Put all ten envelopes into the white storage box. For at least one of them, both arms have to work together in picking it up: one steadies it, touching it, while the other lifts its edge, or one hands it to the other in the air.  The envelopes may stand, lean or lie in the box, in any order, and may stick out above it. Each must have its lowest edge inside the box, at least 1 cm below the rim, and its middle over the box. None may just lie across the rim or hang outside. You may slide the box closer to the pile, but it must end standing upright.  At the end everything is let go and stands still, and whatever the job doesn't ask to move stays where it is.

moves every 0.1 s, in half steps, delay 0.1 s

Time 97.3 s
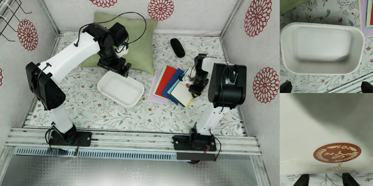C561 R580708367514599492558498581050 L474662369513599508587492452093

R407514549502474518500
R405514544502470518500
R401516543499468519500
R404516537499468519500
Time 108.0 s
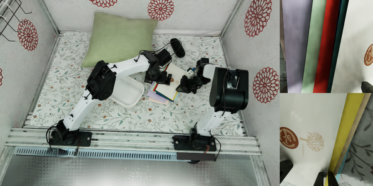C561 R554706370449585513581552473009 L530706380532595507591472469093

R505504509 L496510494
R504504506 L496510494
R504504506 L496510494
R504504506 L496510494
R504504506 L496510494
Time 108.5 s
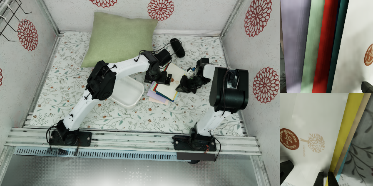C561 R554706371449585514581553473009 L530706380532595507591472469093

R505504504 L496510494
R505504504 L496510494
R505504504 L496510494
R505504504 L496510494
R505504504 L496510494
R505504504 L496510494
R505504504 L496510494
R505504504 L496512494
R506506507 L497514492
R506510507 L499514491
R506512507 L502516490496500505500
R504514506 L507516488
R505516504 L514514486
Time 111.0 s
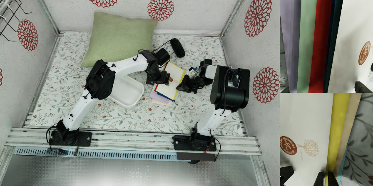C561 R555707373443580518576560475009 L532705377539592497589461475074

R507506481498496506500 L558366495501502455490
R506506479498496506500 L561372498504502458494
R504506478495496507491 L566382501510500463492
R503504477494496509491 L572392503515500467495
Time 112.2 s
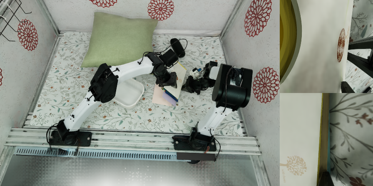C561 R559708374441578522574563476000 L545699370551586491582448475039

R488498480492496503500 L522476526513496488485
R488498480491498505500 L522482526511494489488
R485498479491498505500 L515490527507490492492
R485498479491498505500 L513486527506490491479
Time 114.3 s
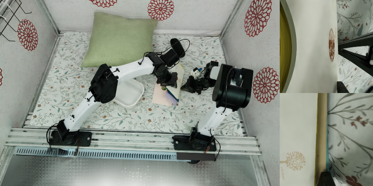C561 R561708373442579521575562477006 L547698370552585493580449469027

R541450467495498496500 L476426490504492501490
R563436476503498488500 L461428459507498514490
R579428480507498481500 L446426431512502524490
R581428476508496480500 L437434410513506533490
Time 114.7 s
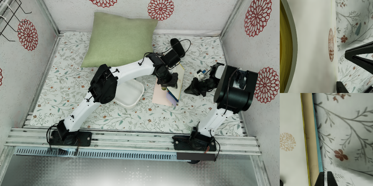C561 R566704367443580516576560474007 L546696367550587494582451469023

R581430470506496481500 L433446403516510536489
R571438468503496482493 L432458421518508535492
R563444471502496484493 L429464435519508533492
R544454476503494488500 L433468456517506528492
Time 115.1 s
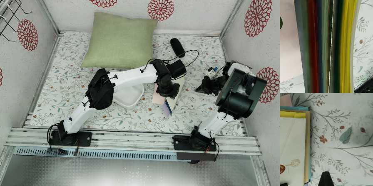C561 R578696363449584517581554475000 L541694350535594494586466462017

R533462483504496491500 L436474470515504523490
R521470491504498491500 L447476488510502517490
R514474497505500493500 L454476497509500514490
R514474503507500494500 L460476503508500512490
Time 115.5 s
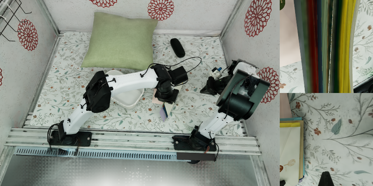C561 R582693360451586515582552476000 L538693344528596497587473459017

R512476507507502494500 L460476503506500511490
R514476508507502494500 L460476503506500511490
R514476508507502494500 L460476503506500511490
R512480507507502494500 L464478505507500509490
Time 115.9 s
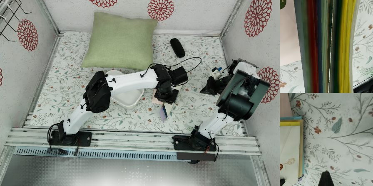C561 R582692360451586515583551477000 L537693344527596498588475459017

R507488503504502495500 L474478507507500505490
R502496501 L490480509
L505480509504500495490
L516482508502500490490
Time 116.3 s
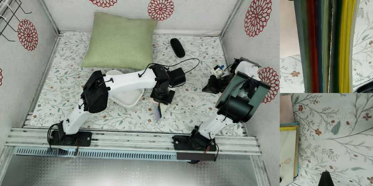C561 R583690361453587518584550478000 L530693343519598499589483458017

L520482508502500490490
L519482507502500490490
L520482504502500490490
L520486504502500490490
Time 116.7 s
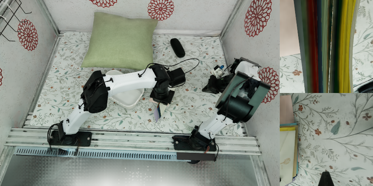C561 R583690361454587517584549478000 L530693343518598499589483458017

L520486504502500490490
L517488505502500490490
L514490503501500492490
L510492502
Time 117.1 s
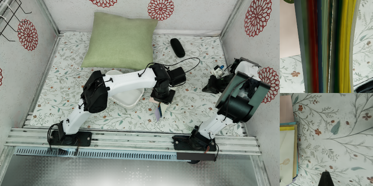C561 R583690361454587517584549478000 L531692344520598500589482458017

L507494498
L503494499
L501496498
hold
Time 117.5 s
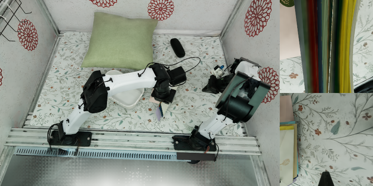C561 R583690361454587517584549477000 L532691344522598500588480458017

hold
L498504499
L498506499
L498506499
L498506499
L498506499
L498506499
L497506497494498493490
L495506491490496483490
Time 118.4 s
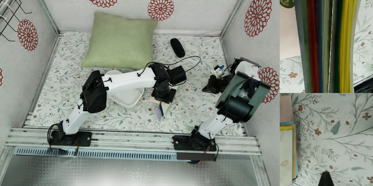C561 R583690361454587517584549477000 L533690344523597500588479458017

L488512491486496475490
L487506499486496471490
L505498509490496472514
L518494509494496478500
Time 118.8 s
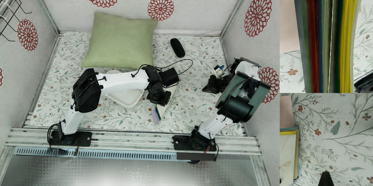C561 R584690361454587518584549478000 L528693341530595494587471460018

L526494506495498485506
L517500500494500493500
L513506510492500499500
L517506522491500501500
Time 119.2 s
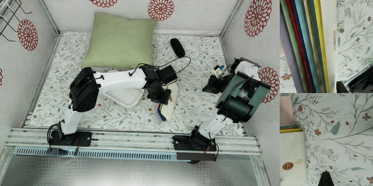C561 R584690361454587518584549478000 L531691342537593493584463461026

L518514535490502504500
L511534543487502512500
L502546538485504516500
L496548531484506517500
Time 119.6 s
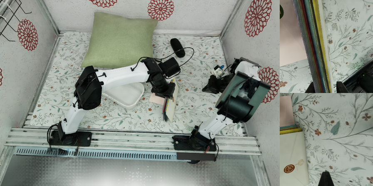C561 R584690361454587518584549478000 L537687349541591492583459461026

L489544517484506517500
L486540507485506516500
L478542500488504515486
L475544497489504513486
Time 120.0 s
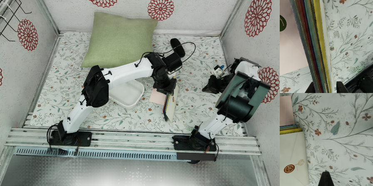C561 R584690361454587518584549478000 L538687353539591488583460461023

L480542496491502512488
L482542497491502512491
L482542497493502512492
L482542497493502512492
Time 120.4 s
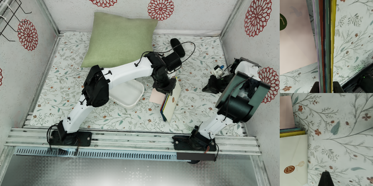C561 R584690361454587518584549478000 L538687353538591487583459461017

L482542497493500512490
L484542498493500512490
L484540498496500511490
L484538496496500511490
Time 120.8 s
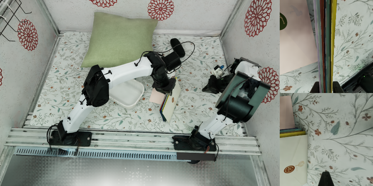C561 R584690361454587518584549478000 L537688353539591485582459461016

L486536497496500511490
L487536495497500512490
L489534496497500512490
L489534496498500510490
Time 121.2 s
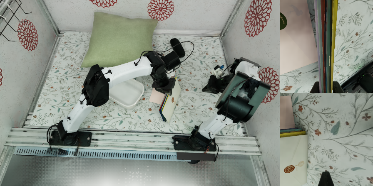C561 R584690361454587518584549478000 L537688353539591484582458462016

L489534496498500510490
L489534496500500511490
L491534496500500511490
L491534496500500511490
L490534498500500511490
L490532498500500511490
L491534496500500511490
L491532496500500511490
L491532496500500511490
L483504500501500509490
L478476500501502509490
L487436512525504503490
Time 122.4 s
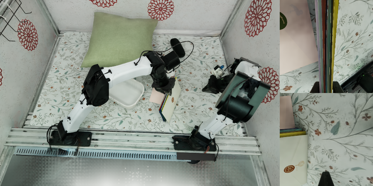C561 R584690361454587518584549478000 L537688353539591483582458462016

L496394522546506497490
L519360523575508478490
L542324523599512456490
L544310513608514440490
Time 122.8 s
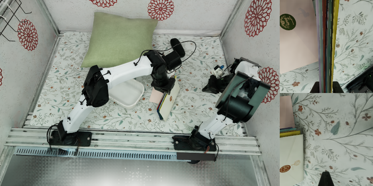C561 R584690361454587518584549478000 L535685353534594494582467453016

L548304515607514424490
L550310509599516412490
L552310504594518404490
L550312494587522395490
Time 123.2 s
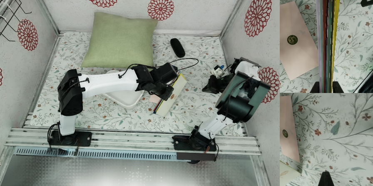C561 R584690361454587518584549478000 L533676348551583525569479431016

L546308486583524389490
L534312475581530384490
L525310465578534378490
L510328459573536381490
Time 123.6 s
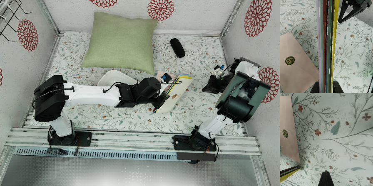C561 R584690361454587518584549478000 L532674345575555537552485416016

L495346448571540382490
L490378449558538398490
L489410457547534413490
L495440470533524433490
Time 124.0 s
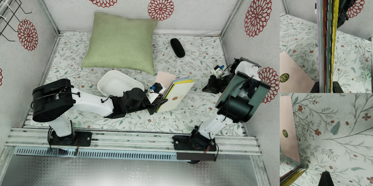C561 R584690361454587518584549478000 L530675340590526534537491408016

L501460481520514454490
L506474490508508473490
L506492491503506486490
L506490491502506490490
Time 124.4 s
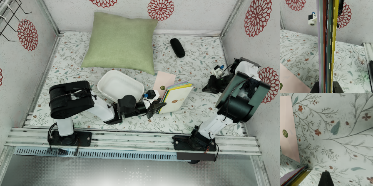C561 R584690361454587518584549478000 L530678338595509530530494405016

L503486493500504494490
L503486493500504496490
L503486493
L503484493
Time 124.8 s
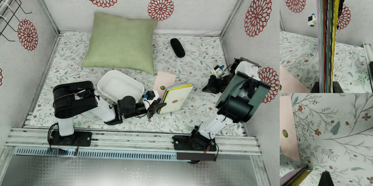C561 R584690361454587518584549478000 L530678338595507530530495405016

L503486493
L503486493
L503486493
L503486493
L503486493
L502486494
L502488494
L501488496
L501488498
L500488500
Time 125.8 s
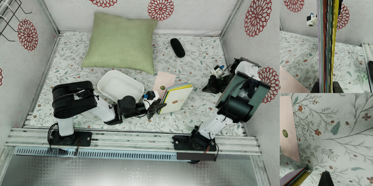C561 R584690361454587518584549478000 L530678338596508528529495404016

L502488501
L501488503
L501488503
L501488503
L501488503
L501490503
L501490503
L501490503
L501494503
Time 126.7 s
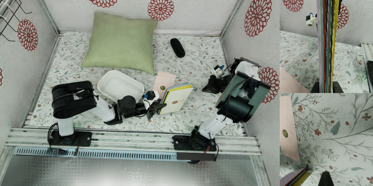C561 R584690361454587518584549478000 L530678337596508528528494404016

L501500503502500494490
L501502503503500493514
L503506503503500493500
L507510503504498491500
L511516504503498493494
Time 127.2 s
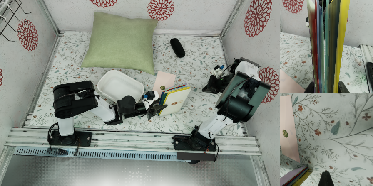C561 R584690361454587518584549478000 L530678337596506527528494404028

L514518508503498493494
L517512511504498491500
L518504509504498489500
L519502507504498491500
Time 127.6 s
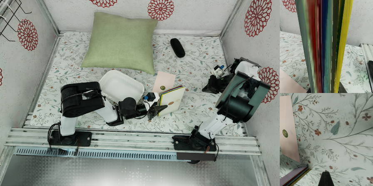C561 R584690361454587518584549478000 L532682338596505527528494404023

L519504507503498493500
L516504508503498493500
L510504508504498495500
L507506505
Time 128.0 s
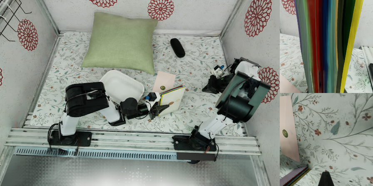C561 R584690361454587518584549478000 L534682338596502527527493404023

L505504504
L505504504
L505504504
L505504504
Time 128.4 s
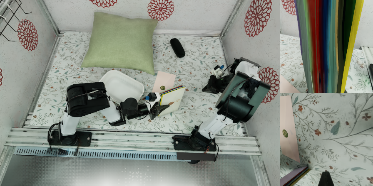C561 R584690361454587518584549478000 L534682338596501527527493404023

L503502503
hold
hold
hold
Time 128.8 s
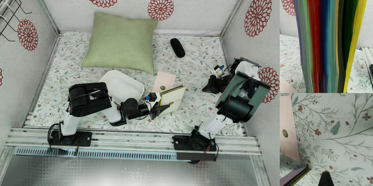C561 R584690361454587518584549478000 L534682338596500527527494404023

L499502502500498500485
L499502502500498500485
L499502502499498502491
L499502502499500502492
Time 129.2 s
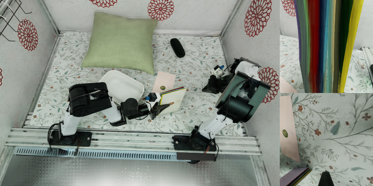C561 R584690361454587518584549478000 L534682339596500528528494404017

L499502502499500502492
L497488501502502505490
L498474499503506510490
L488434502510516523490
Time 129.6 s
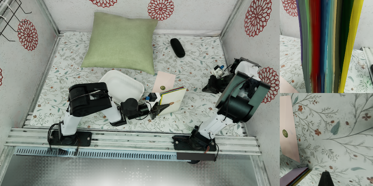C561 R584690361454587518584549478000 L534682339596501528528495404017

L478398506517524533490
L460380510522534541490
L449396503524540553490
L436450492523546567490
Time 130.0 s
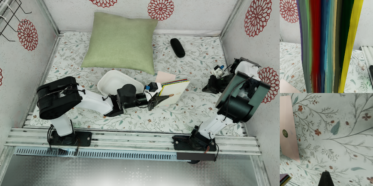C561 R584690361454587518584549478000 L531662342597508522521507403017

L423494482520548579490
L409522481516548584490
L395526482514546585490
L382522488512544582490
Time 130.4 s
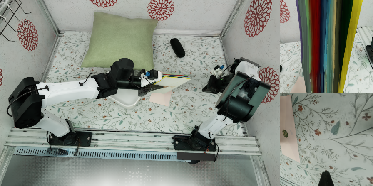C561 R584690361454587518584549478000 L523652346593535509500525403017

L371520490511544580490
L358530495507540580490
L351550501502538582490
L343570506498532585490
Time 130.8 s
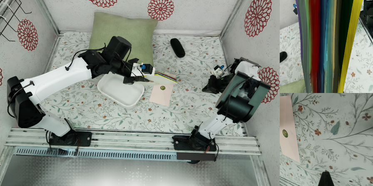C561 R584690361454587518584549478000 L507649352576565504476533409017

L336574512498528587490
L337564515499526584490
L340552518501524580490
L368538508498520564490
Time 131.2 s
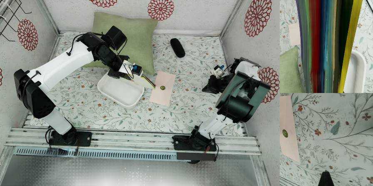C561 R584690361454587518584549478000 L487659360546589501456523413017

L395526499497516551490
L431514485494512532490
L456504480493506519490
L471498480491502512490
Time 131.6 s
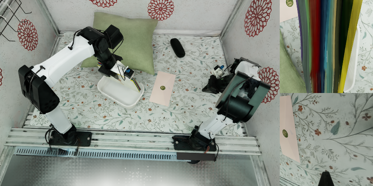C561 R584690361454587518584549478000 L475663364525597501446515417017

L478496480491500507490
L482496480491500505490
L482498480490500504490
L486498481490498503490
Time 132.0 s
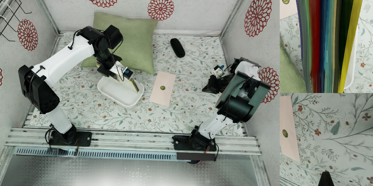C561 R584690361454587518584549478000 L473664363522597501445513418017

L490496487493498502490
L497496490
L500496494
L504496495
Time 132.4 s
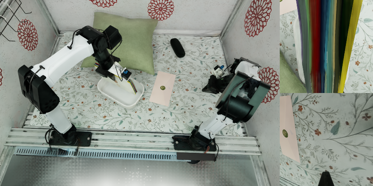C561 R584690361454587518584549478000 L471664362520598498445509417017

L503496497
L503496497
L503498499
hold
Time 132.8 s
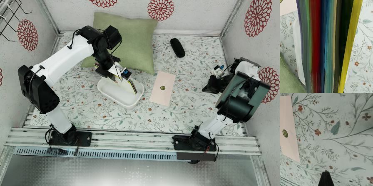C561 R584690361454587518584549478000 L472663361521598497445509417017

hold
hold
L503520519511500494490
L506540535520498488490
L497558529524498488490
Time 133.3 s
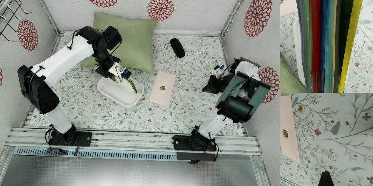C561 R584690361454587518584549478000 L472665362522598498445510417017

L493560523526498489490
L494556519528498494490
L494552521531496497490
L497550523531494504490
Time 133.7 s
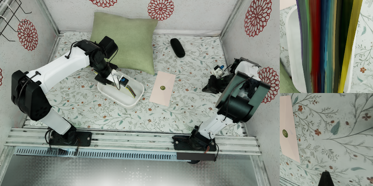C561 R584690361454587518584549478000 L469675361525597505447518417017

L499552519529494507490
L506550517526494510490
L509550514521492513490
L511546515519492512490
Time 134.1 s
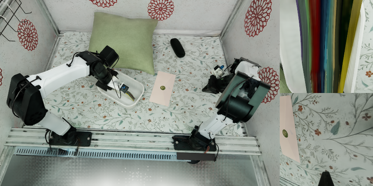C561 R584690361454587518584549478000 L468683361522597514447523418017

L512546513516492513490
L506544511513494511490
L503542508508494512490
L499534508507496509514
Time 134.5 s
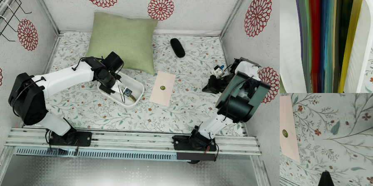C561 R584690361454587518584549478000 L470687361518597519447526419017

L497528507505496509509
L498522506503498508524
L496520505503498508516
L495514502502498507530
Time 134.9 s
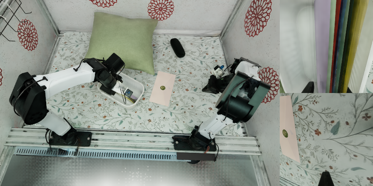C561 R584690361454587518584549478000 L471688361517596520448526419038

L494508500502498507521
L492500499502498507530
L491494496502498507520
L491466496497498503520
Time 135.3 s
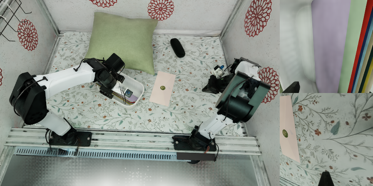C561 R584690361454587518584549478000 L470688361516597520448525419077

L493440495491496501511
L507406498481484494500
L515390495470472490500
L538424502465448490492
